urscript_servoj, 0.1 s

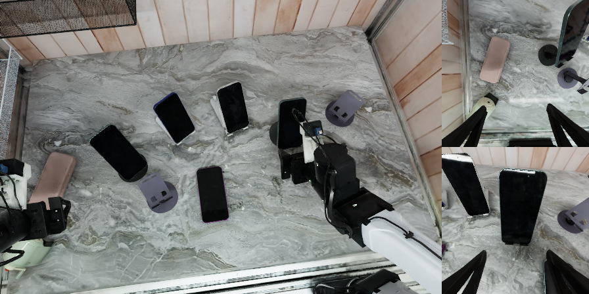R joints 18 78 32 7 10 6, 352 -220 96, 76 7 -64, 10 -99 1, 93. L joints 17 69 59 -56 7 15, 271 363 173, 41 0 -91, 0 -100 0, 93. Camera 151 2 771, 33 -4 -94, -13 -99 -1
servoj([0.3164, 1.3625, 0.5539, 0.1149, 0.1742, 0.1093]) # right
rq_move(1) # right
servoj([0.2917, 1.2050, 1.0373, -0.9826, 0.1206, 0.2605]) # left
rq_move(1) # left

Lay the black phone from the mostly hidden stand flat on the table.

servoj([0.3199, 1.3721, 0.5750, 0.1991, 0.2000, 0.1337]) # right
rq_move(0) # right
rq_move(0) # left
